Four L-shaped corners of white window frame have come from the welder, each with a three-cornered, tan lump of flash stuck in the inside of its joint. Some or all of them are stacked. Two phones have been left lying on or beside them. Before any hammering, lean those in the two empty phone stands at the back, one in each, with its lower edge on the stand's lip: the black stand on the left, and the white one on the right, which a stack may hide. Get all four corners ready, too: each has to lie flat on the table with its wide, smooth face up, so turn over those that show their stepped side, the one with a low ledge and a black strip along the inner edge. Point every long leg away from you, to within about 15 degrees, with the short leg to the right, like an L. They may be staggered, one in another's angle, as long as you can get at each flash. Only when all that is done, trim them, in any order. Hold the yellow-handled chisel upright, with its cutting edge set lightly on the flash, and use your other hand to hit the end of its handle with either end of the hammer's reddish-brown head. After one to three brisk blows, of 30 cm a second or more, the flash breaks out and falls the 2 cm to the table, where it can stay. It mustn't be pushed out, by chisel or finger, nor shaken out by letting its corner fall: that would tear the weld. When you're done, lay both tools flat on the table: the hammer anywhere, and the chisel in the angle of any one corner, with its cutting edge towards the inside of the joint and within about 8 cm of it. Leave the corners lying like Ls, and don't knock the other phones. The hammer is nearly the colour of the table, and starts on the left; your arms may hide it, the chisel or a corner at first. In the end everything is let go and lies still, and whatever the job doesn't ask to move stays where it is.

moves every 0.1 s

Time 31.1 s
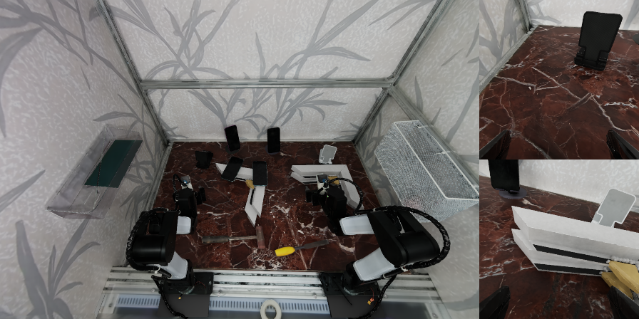C552 R587711374503536593597475507092 L432702369475544586597508524092

R503504498496500499475 L503500499497501500500
R506507496491501498475 L505501498493502500500
R511507495487502497487 L509495500490503500500
R515500497486503497500 L514483504490504500500
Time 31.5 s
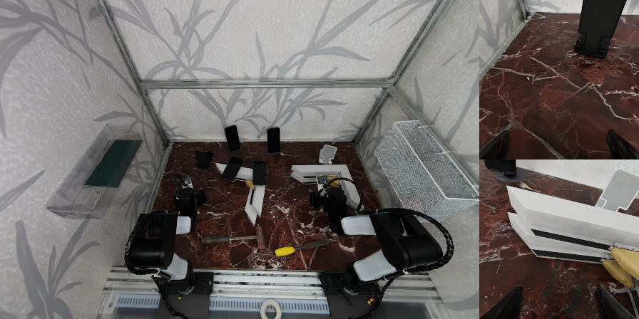C552 R589714371504546589596474508067 L433704368476551583597510522092

R518494500485503497500 L520474509490506500500
R519494499483503497500 L522475507487507500500
R519497497480503497500 L524479506484508500500
R520498495479503498500 L526481505482508500500
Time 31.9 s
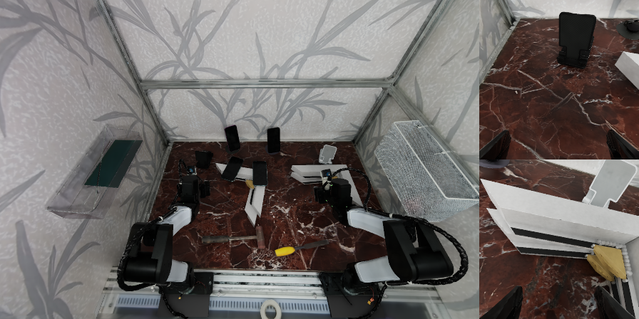C552 R596712371509558581596473508067 L440695374482558579598512513092

R521498493478503498500 L529481505481509501500
R522496491477503499500 L532481505480510501500
R522494491476503499500 L533485505478511501500
R522495490475503500500 L534491504475512501500
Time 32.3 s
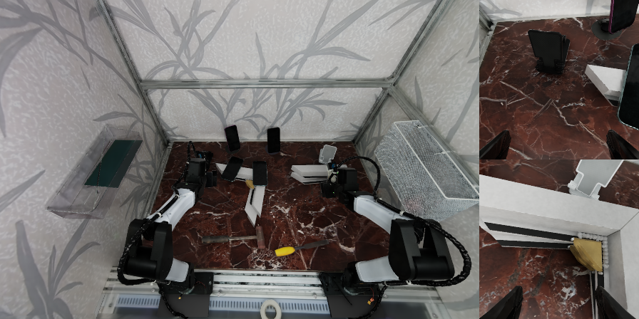C552 R603708371514572568596473509067 L451685381490569571599513501092

R522499488473503501500 L536496503473513501500
R523503485470503502500 L538496503472514502500
R523503483470503503500 L539497502472514502500
R523500483470503504500 L539499501472515502500
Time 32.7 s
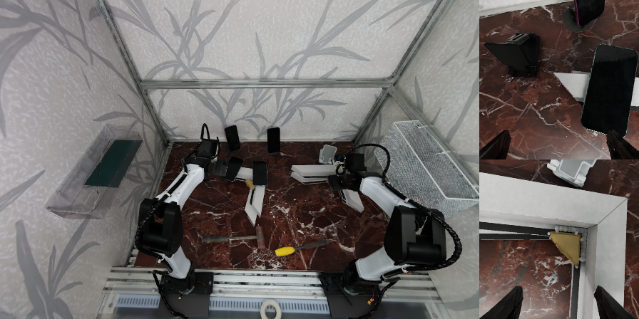C552 R612706370516586549597477509067 L464681389499583555598511485092

R522499481470504505500 L538504501473515502500
R521497481469504507500 L537507502474515502500
R521497481470504508500 L534512503477513501500
R520496480470504509500 L532514503480512501500
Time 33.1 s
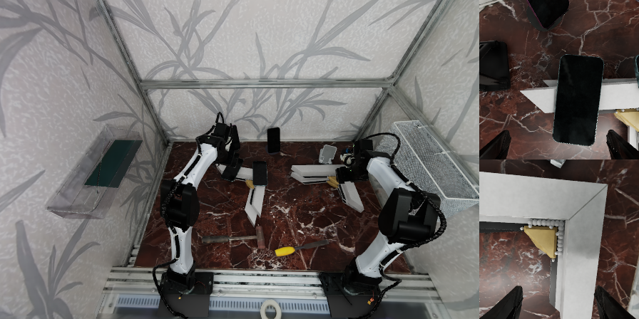C552 R620703370513595528598484508067 L477683398506592539595507470092

R518496481473503509500 L523514498484510501500
R515496484476503509500 L517511495487508501500
R511497485481502508500 L508507490490506501500
R507498486484501507500 L503502490494504501500
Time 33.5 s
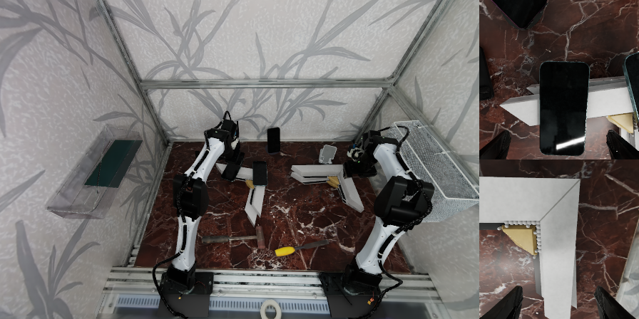C552 R627700371509599512599491506067 L483687401508595529593504463092

R501499484488500505500 L501501490495503501500
R498500484490500504500 L501500492497502501500
R496501485492499503500 L501499493497502501500
R497500488494500503500 L501499494
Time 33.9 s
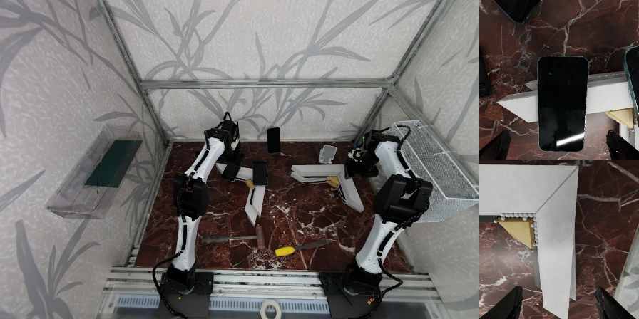C552 R627700369507600507600493506067 L483687399508596527593503462092

R497500490495500502500 L501499495
R498500491495500502500 L501500497
R498500493496500502500
R499500495497500501500
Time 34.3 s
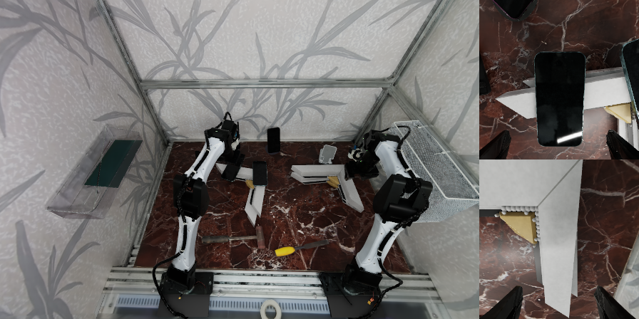C552 R627700368505600504600495506067 L483686398507596526592503461092

R499501496
R500501498
hold
hold
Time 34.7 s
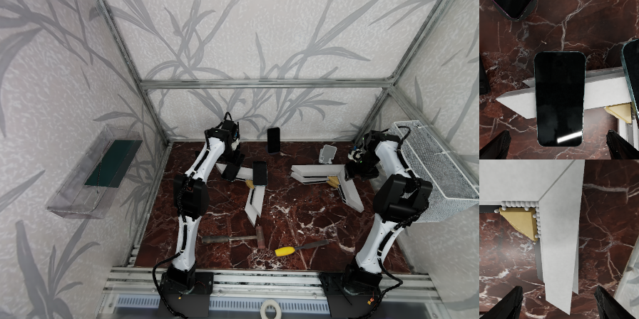C552 R626700367505600502600495506067 L483687398507596525592503461092

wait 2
L501509502498499501500
L501519503496499501500
L501526502494500502500
L500528500493500502500
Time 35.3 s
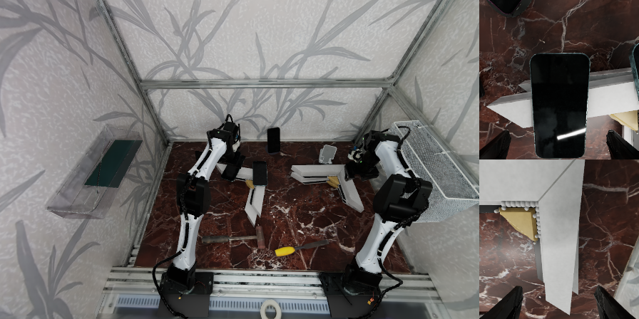C552 R626700367505600502600495506067 L483693399506597522592503461092

L501521500494500502500
L501514500495500502500
L500509499496500501500
L500508497496500501500
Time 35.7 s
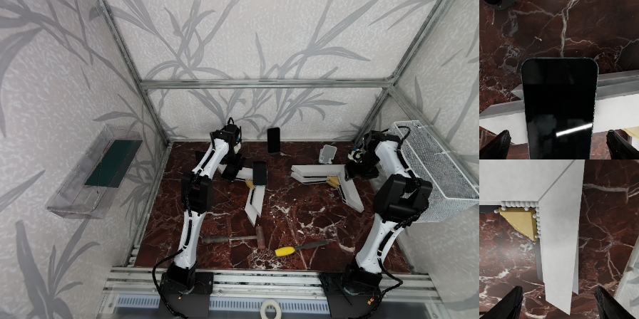C552 R626700367505600502600495506067 L484698401505598518592502461092

L499509495496500501500
L499509496497500501500
L499510497496500501500
L499511497496500502500
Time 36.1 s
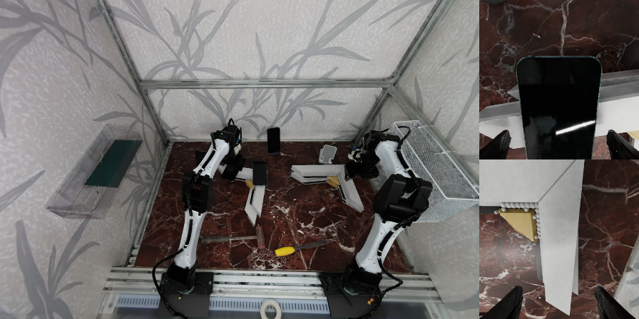C552 R626700367505600503600495506067 L484700401504599516592502461092

L499510497496500502500
L499506495497500501500
L499502496
L499500497
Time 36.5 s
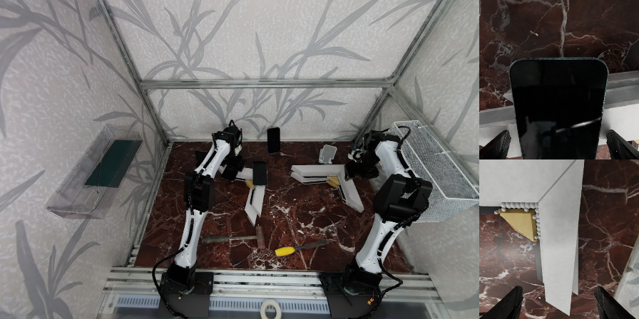C552 R626700367505600503600495506067 L484702401504599514592502460092

L499500497
L499500497
L499500497
L499500497
L499500497
L499500497
L499500497
L499500497
L499500497
L499500497499500501467
L499500497499500501467
L500500498499500500483
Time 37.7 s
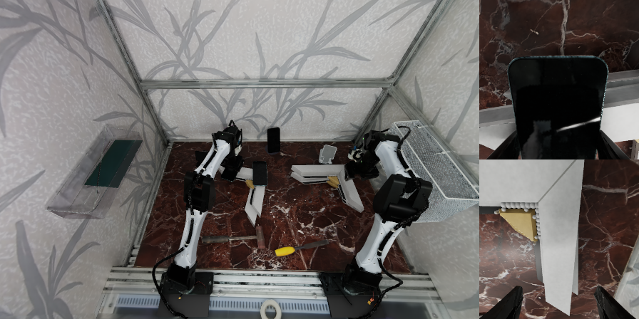C552 R626700367505600503600495506067 L484702400503599513592502460071

L500500498499499500489
L500500498500499500489
L500500498500500500489
L500490498502500499490
L500480499504500498490
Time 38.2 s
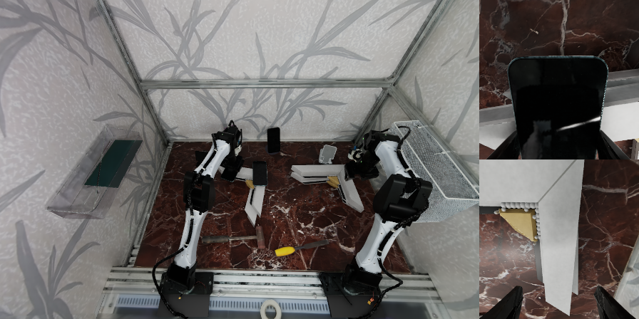C552 R626700367505600503600495506067 L484702400503599513592502460071

L500463504511500496490
L501446511518499494490
L496437522529499491490
L491431533537498488490
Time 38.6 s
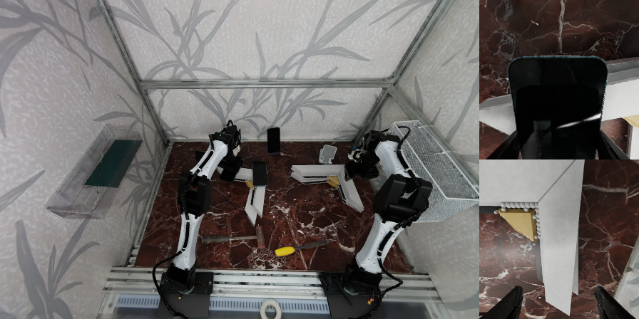C552 R626700367505600503600495506067 L483696395505598518592502460071

L484439537540498487490
L479447544542497487490
L475455545541497489490
L475456545542497489490
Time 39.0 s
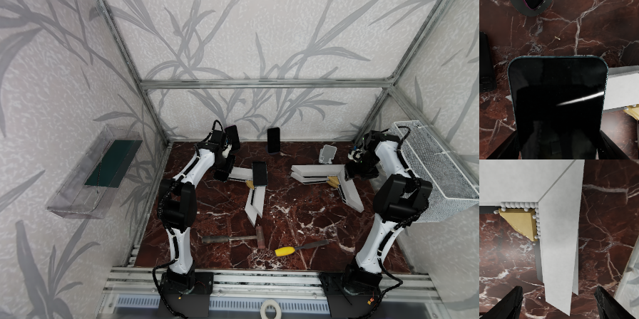C552 R626700367505600503600495506067 L474692395512592539593503465071

L477452545543498489490
L476445545545499489490
L475440546547499489490
L474436546548499490490
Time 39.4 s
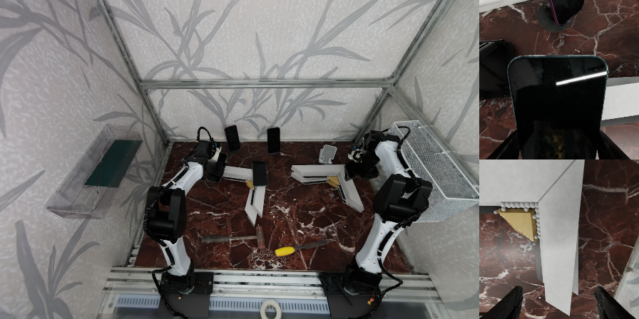C552 R626700367505600503600495506067 L464693396516580557595503469071

L474435544548499491490
L474432542548500491490
L474430540549500492490
L474427538549500492490
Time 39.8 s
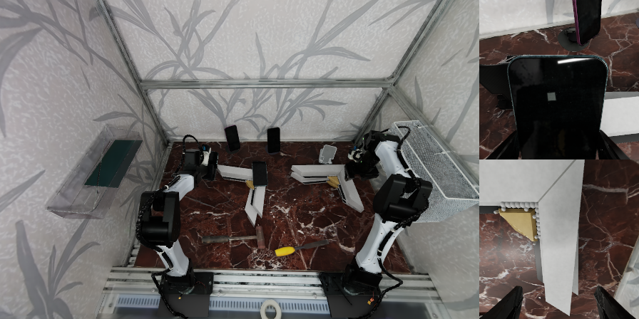C552 R626700367505600503600495506067 L454694399519565574596501474071

L474424535550500493490
L474421533550500494490
L474423531549499494490
L473429528547499494490
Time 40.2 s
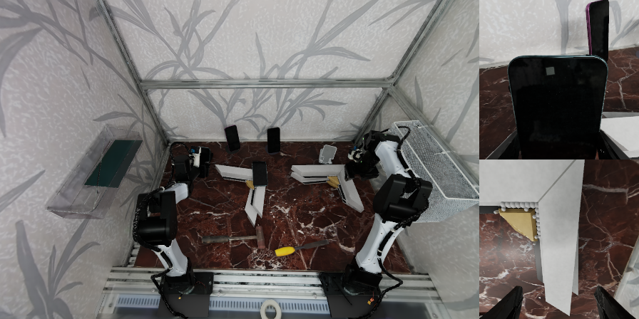C552 R626700367505600503600495506067 L445688402520542588597501477071

L475445528541499494490
L477458526536500495490
L486467529530500497490
L494471532526501498490
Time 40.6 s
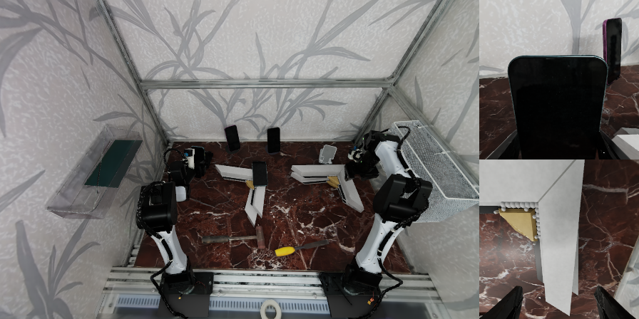C552 R626700367505600503600495506067 L439694406520530593598497479071

L499466533525501500490
L499458535525500501490
L498448529526500502490
L498443523525500502490
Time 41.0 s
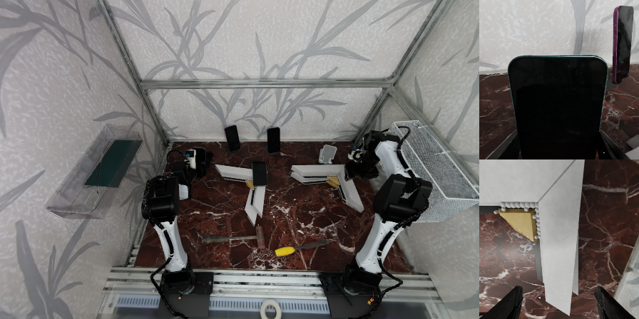C552 R626700367505600503600495506067 L439699410521528594598496479071

L497444519524500502490
L496446517523499502490
L496447517522499502490
L496448517522499502490
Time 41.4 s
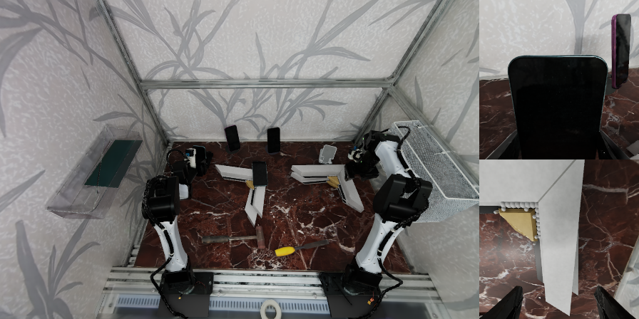C552 R626700367505600503600495506067 L439697412521525595598497479071

L496451515521499502490
L497460510518500502490
L498471505514500502490
L498479502510500502490
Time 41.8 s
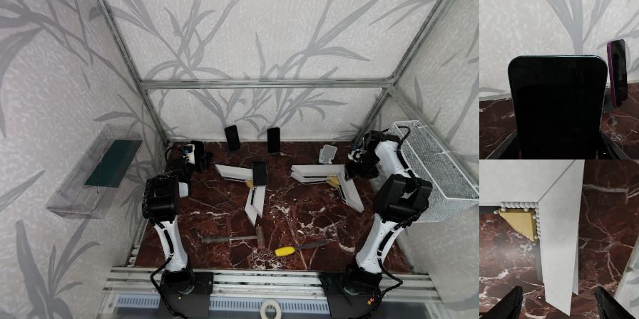C552 R626700367505600503600495506067 L439689414521515597598500479071

L499483502508500501490
L499486501507500501490
L500490501505500501490
L500494500
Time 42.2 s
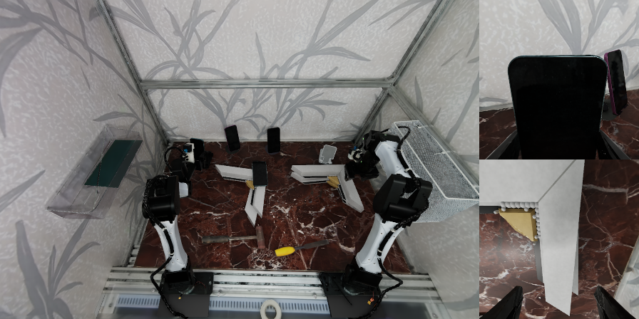C552 R626700367505600503600495506067 L439686414521509597598502479071

hold
hold
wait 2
L501507503
L501513505
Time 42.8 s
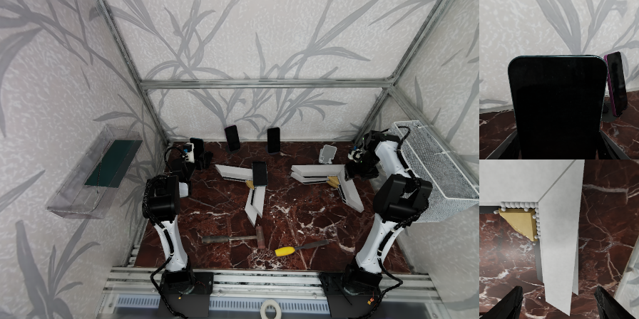C552 R626700367505600503600495506067 L439686415521508598598502479071

L501519508
L502520509
L502512507
L503507505
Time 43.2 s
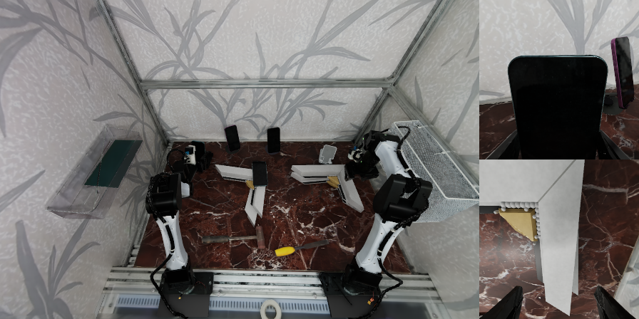C552 R626700367505600503600495506067 L439693417521511597598501479071

L503503503
L502504503
L502506502
L501506501
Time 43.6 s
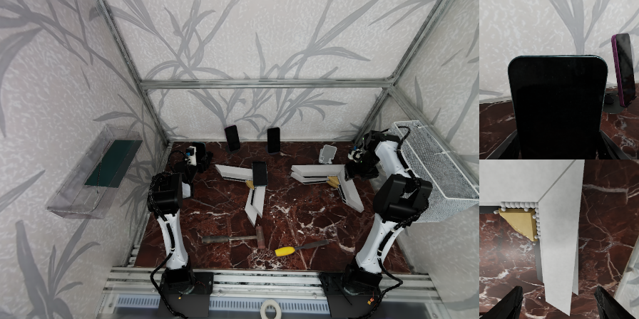C552 R626700367505600503600495506067 L439696417521510597598502479071

L501506501
L501506500
L501505500
L501503500
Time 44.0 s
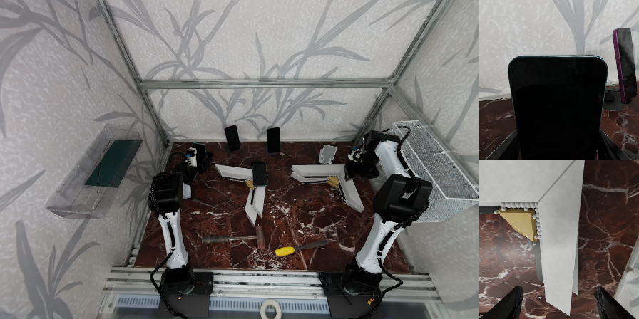C552 R626700367505600503600495506067 L439698417521510597598502479071

hold
hold
hold
hold
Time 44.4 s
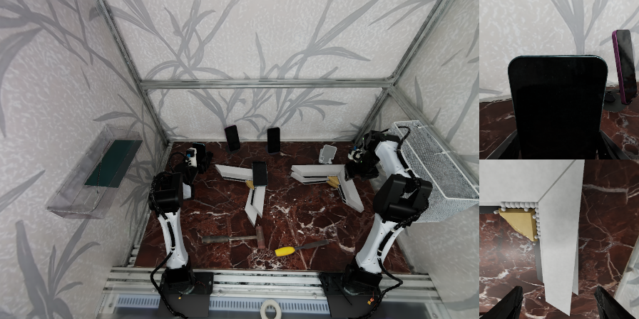C552 R626700367505600503600495506067 L439697417521509597598502479071

hold
hold
hold
hold
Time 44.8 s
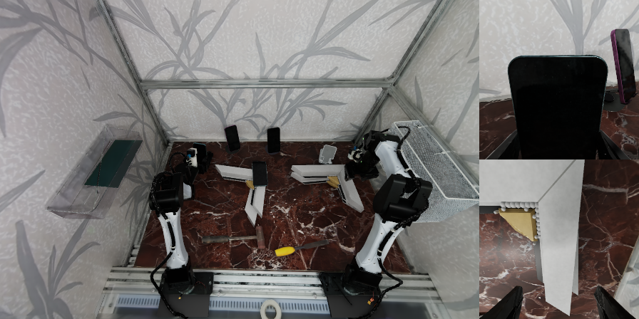C552 R626700367505600503600495506067 L440698417521509597598502479071

hold
hold
R500507500 L499500500500500501515
R500514499 L499500500500500501515
R500523500 L499501499500500500512
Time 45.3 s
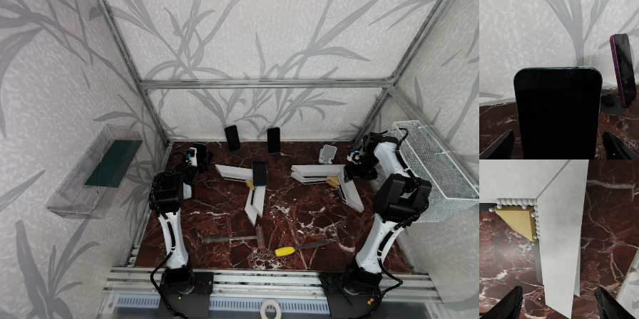C552 R626703365504600500600496506067 L439696417521506598598503479085

R501527503 L500506499
R502528506503500499500 L500509499496500500500
R502528507504500499500 L500509499496500500500
R502524508504500499500 L500509499496500500500
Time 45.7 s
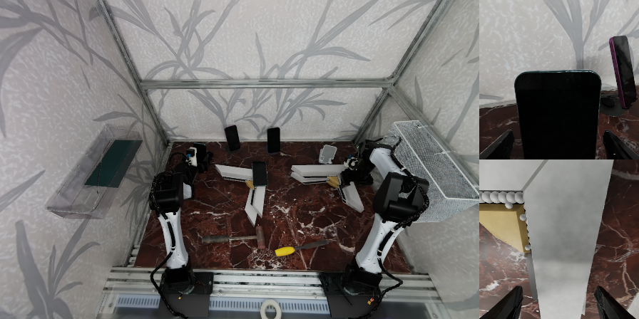C552 R626712364504600499600496506067 L439695417521506598598504479085

R502520508504500499500 L500509499496500500500
R502512508504500499500 L500507499497500499500
R502505507503500499500 L500506499
R502501506 L500504499
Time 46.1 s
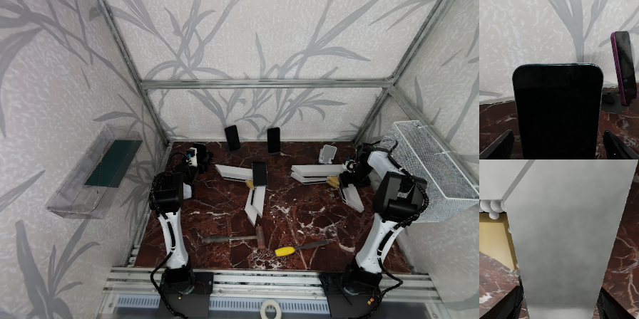C552 R626716365504600501600496506067 L440697417521508598598503479085

R502500504 L500503499
R501500504502500500460 L500502499
R501500503501500500460 L500502499
R501500503501500500479 L500502499
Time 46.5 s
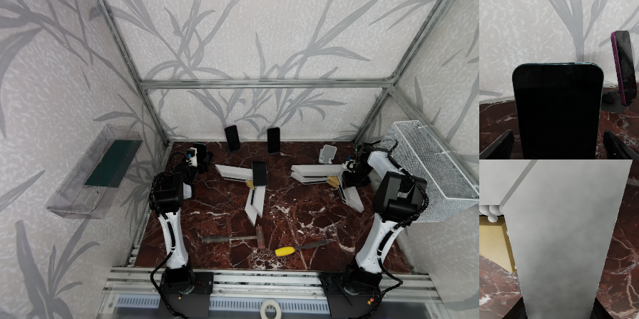C552 R626717365505600502600495506041 L440697417521508597598503479085

R500500502501500500486 L500502499
R500500502501500500486 L500502499
R501500502501500500486 L500502499
R500490501 L498502490
R500480500500500500490 L496501481
R499465498499500501490 L496496468500501500500
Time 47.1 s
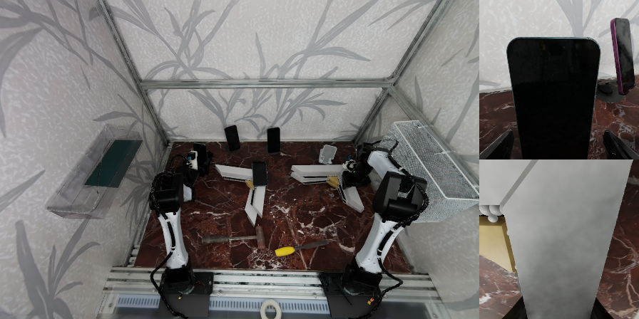C552 R626716365505600501600495506041 L440703413521514597598501479085

R499451497 L496480462504503501500
R493440498502500503490 L508455462510510502500
R486435497503500506490 L523437465515518502500
R459439487505498518490 L540427464516526503500
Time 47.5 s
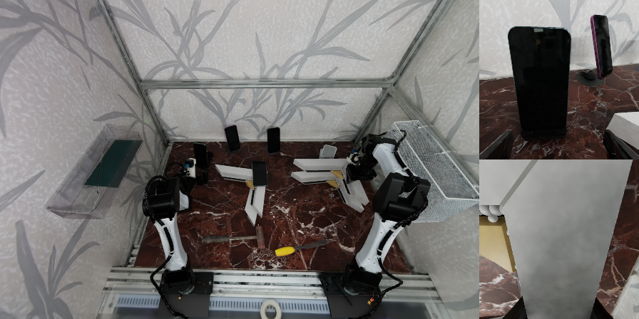C552 R627705366505600500600495506041 L441701402526515595597499474085

R434443479507497529490 L550428459515530504500
R413449469507496537490 L554432455513532504500
R401450465508494541490 L555440453511533504500
R397452466509494543490 L556448452507533504500
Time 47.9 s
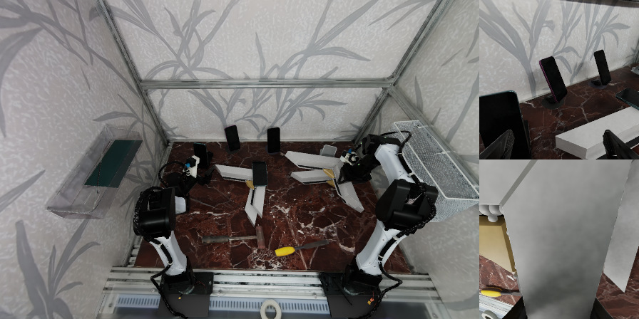C552 R605695358475597503597524509041 L456677389554502584584507446085

R398454468510495545490 L557454450505533504500
R401455471512496545490 L556455449504533504500
R403454476514496545490 L555457448503533504500
R405452481515497545490 L553459448502532504500
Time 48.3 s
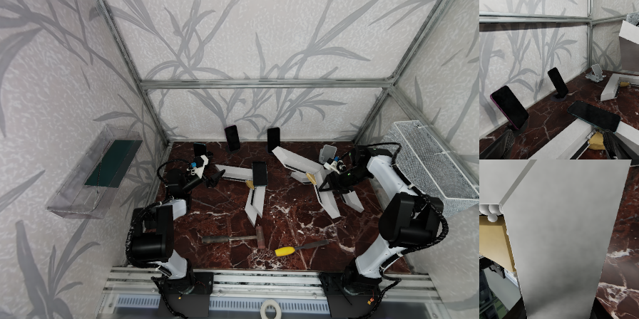C552 R581690348447585503584552513041 L471663378575499566566513426085

R406450484515498545490 L552457449503531503500
R416452486514498542490 L551451451504531503500
R425453487513498538490 L550449451505531503500
R438453491513498535490 L547449451506530503500
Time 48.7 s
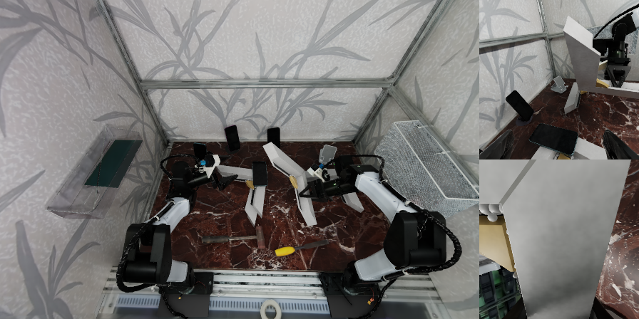C552 R554685339423563507563576517041 L490647363593499536536519409085

R446453492512498532490 L545452451506529503500
R454452494512497530490 L537458456505525503500
R459451494512495528490 L532462461506522503500
R463451493513494526490 L522471470504516502500
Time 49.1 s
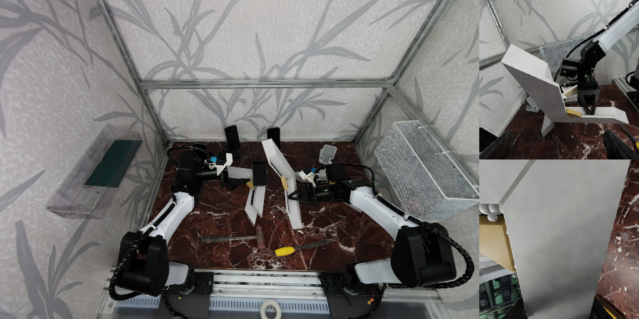C552 R541682337413548510549586516041 L504634352599499511511526404085

R465452492514493525490 L516477475503513502500
R468452490514493524490 L508485483502508501500
R470452489515492523490 L503488488502505501500
R472451489516492522490 L500491491502503501500
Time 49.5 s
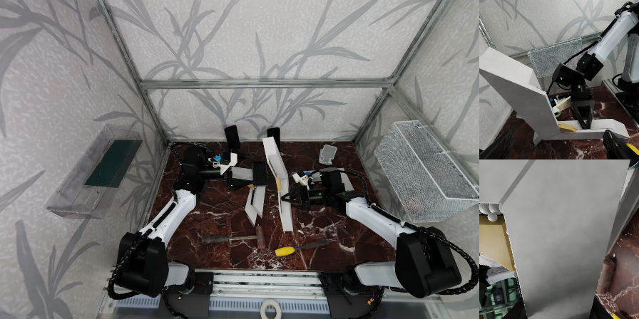C552 R533680334407536510537591515041 L507632349600500504504526403085

R473450488518492521490 L500490492
R474450487519492520490 L500489492503502500500
R474450487519492520490 L500488492503502500500
R475451487520493520490 L500489493503501499500
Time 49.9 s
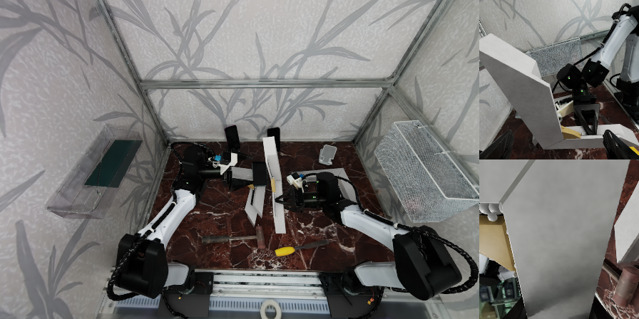C552 R526677331404525508526595517041 L507631348600501503503527404086

R475453487519493520490 L500492495
R476460488518495518490 L500497497
R478465489516496516490
R482467492514498514490
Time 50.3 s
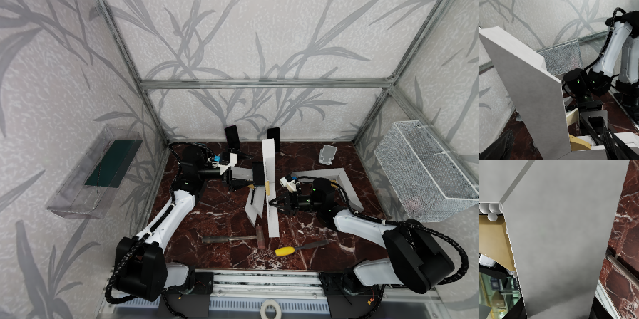C552 R519675327401515504516597519041 L507629347600500502502528404086

R485468494513499513490
R490468497514500511490
R494469498515500510490
R497469499515500509490
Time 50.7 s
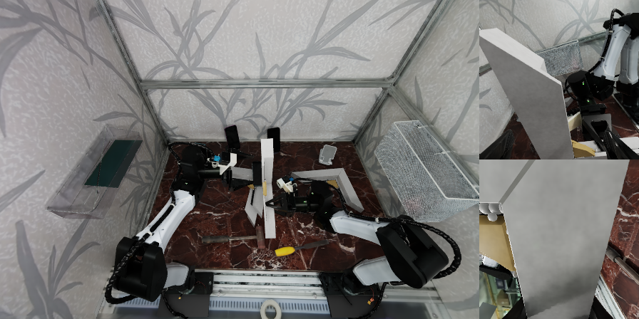C552 R516674326401512504513597518041 L507629347600500502502529404086

R498470498515500509490 L500502501
R498472498515500508490 L500503501
R498473498515499508490 L500503501
R498474498514499507490 L500503500
